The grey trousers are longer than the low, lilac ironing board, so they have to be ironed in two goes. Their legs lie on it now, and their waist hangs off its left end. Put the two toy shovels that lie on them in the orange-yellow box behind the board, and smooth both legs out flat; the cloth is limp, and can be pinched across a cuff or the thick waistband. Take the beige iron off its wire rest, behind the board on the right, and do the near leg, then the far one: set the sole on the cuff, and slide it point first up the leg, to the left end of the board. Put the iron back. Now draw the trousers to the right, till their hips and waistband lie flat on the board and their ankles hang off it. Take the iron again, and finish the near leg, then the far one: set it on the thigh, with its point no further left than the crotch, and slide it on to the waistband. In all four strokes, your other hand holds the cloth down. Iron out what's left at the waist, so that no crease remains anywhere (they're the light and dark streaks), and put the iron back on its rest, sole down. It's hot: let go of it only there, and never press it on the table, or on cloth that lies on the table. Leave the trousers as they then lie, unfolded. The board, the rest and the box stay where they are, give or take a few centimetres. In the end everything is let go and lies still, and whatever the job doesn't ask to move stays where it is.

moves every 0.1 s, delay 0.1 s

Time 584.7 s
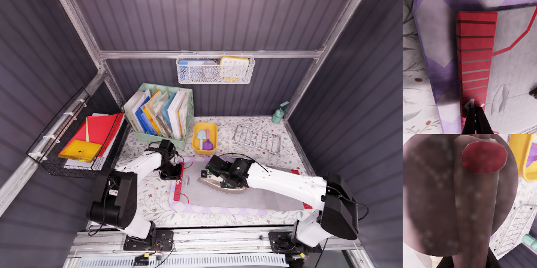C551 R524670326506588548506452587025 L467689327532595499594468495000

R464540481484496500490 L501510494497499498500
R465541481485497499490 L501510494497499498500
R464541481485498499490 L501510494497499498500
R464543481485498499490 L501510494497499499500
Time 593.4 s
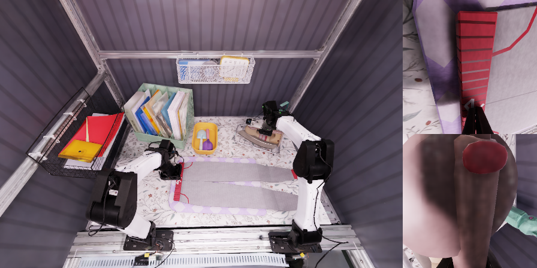C551 R592674399520587546532450580025 L466688327532595498594468496000

R492507477487498503528 L478453497
R492506476487498503524 L485462494
R493506475487498502500 L492478489
R494507474487498501500 L498492486496502498500
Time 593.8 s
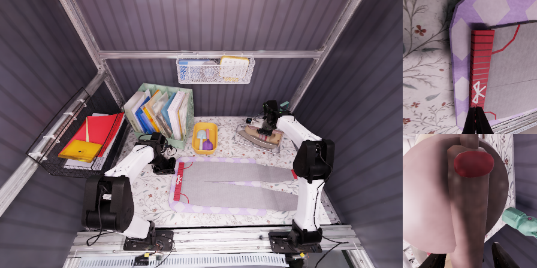C551 R592674399518587546533450580051 L460677329532595500595468496000

R494506473487498501500 L500496489497501498500
R492497468487498501509 L500496493
R491487462487498501509 L501496495
R488472454487498500505 L501496496
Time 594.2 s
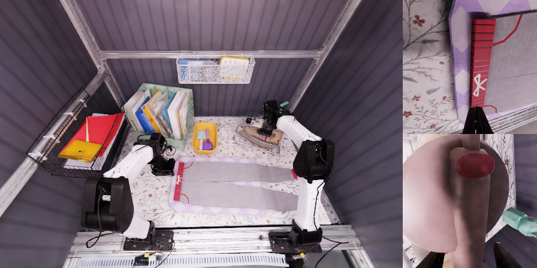C551 R592673398518587546533451580059 L460677327532595497595468496000

R485460447487498500500 L501496497
R481461440489499499500 L501498498
R478467436491499499500
R480480435491501498500 L501501499
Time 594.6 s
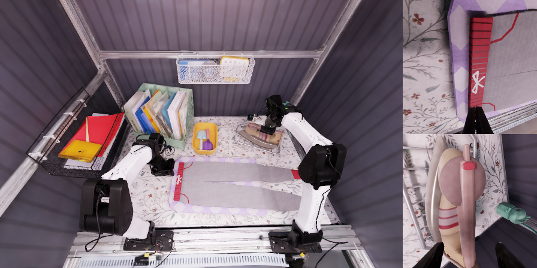C551 R587657390516585549534448579059 L460676327534594497594466496000

R484491438491502497500 L500502499
R489499448491502496500 L500502499
R492504455491502496500 L500502499
R496505467492501496500
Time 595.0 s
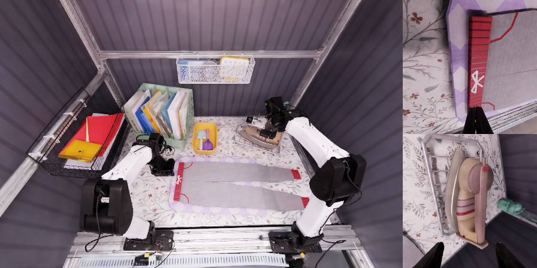C551 R582651379517584551534446577059 L461676326534594497594466496000

R499506474491501497500
R501507478490500497500
R501508479490500497500
R501509478490500497500
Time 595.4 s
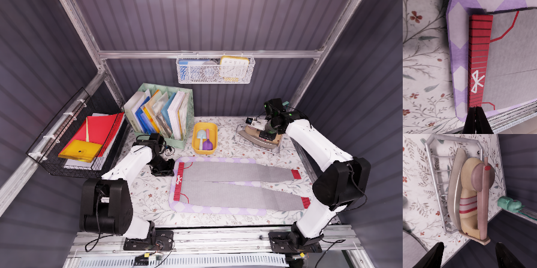C551 R581651377518584552535445576059 L461676326534594497594466496000

R501509478490499497500
R501509478490499497500
R501509479490499497500
R502508481490499497500
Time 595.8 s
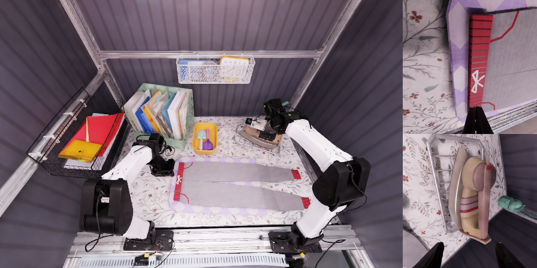C551 R581651376519584551535446577059 L461676326534594497594466496000

R502507484492500498500
R502505489494500499500
R501503494497500499500
R501501497
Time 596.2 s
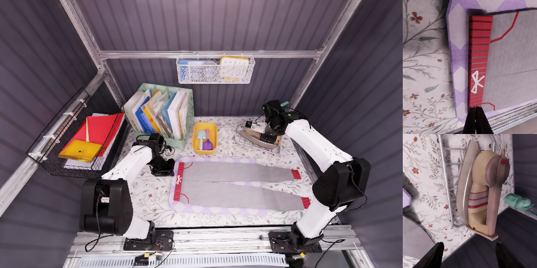C551 R582653372520587545534451580059 L461676326534594497594466496000

hold
hold
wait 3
L499500500500500500540
L499500500500500500540
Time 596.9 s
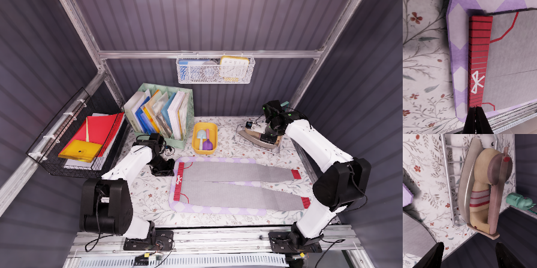C551 R582653372520587544533451581059 L461676326534594497594466496016

L500500500500500500540
L500500500500500500521
L500500500500500500513
hold
